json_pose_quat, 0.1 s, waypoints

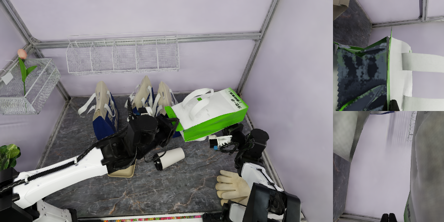R 357 -323 206, 92 37 -9, 3 14 99, 0. L 276 -107 330, 70 -65 -28, 12 -29 95, 2. Camera -88 -67 824, 64 -1 -77, -4 -100 -2
{"right": {"position": [0.357, -0.323, 0.206], "rotation": [0.412, 0.375, 0.635, 0.536], "gripper": 0.000}, "left": {"position": [0.276, -0.107, 0.330], "rotation": [0.532, 0.754, 0.270, 0.274], "gripper": 0.002}}

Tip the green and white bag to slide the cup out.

{"right": {"position": [0.347, -0.313, 0.176], "rotation": [0.414, 0.427, 0.621, 0.511]}, "left": {"position": [0.284, -0.110, 0.356], "rotation": [0.547, 0.736, 0.283, 0.281], "gripper": 0.000}}
